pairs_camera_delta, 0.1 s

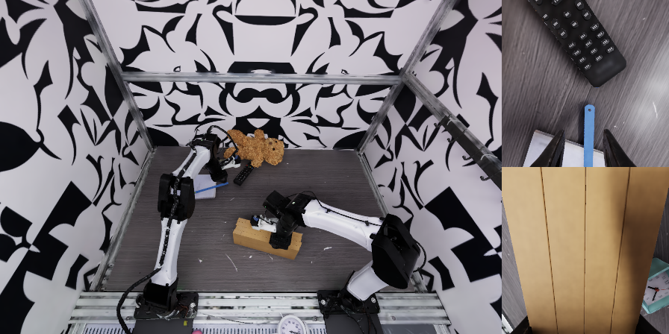R 96 263 827, -18 61 77, 26 -73 63, 65. L -130 51 1035, 25 52 81, 37 73 -58, 38. Camera 885, 3 -64 -77

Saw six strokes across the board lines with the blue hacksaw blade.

R: grip=-15 | L: position x=+8 y=+17 z=+25 rotation rx=+0.6 ry=+0.3 rz=+0.3 grip=+1
